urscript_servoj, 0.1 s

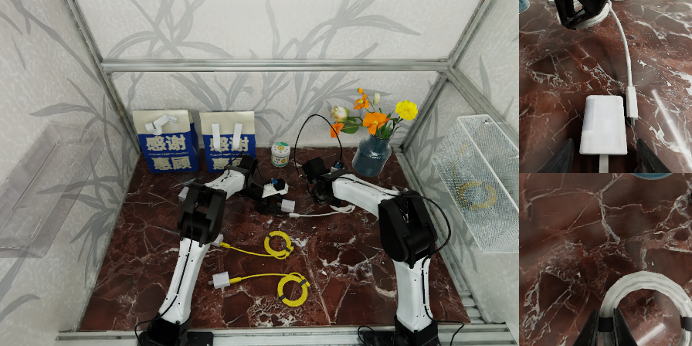R joints 26 123 91 -40 31 48, 462 -180 47, 45 -36 -82, -50 -86 10, 15. L joints -19 146 112 -41 58 71, 440 -1 16, -16 -84 -52, -98 17 2, 57. Camera -111 84 875, 63 -1 -77, 0 -100 1
servoj([0.4460, 2.1515, 1.5965, -0.7023, 0.5478, 0.8410]) # right
rq_move(215) # right
servoj([-0.3283, 2.5487, 1.9536, -0.7172, 1.0126, 1.2461]) # left
rq_move(101) # left

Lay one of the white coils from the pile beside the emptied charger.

servoj([0.3757, 2.0886, 1.4287, -0.4317, 0.5345, 0.7445]) # right
rq_move(255) # right
servoj([-0.3257, 2.5385, 1.9586, -0.7099, 1.0531, 1.2295]) # left
rq_move(99) # left
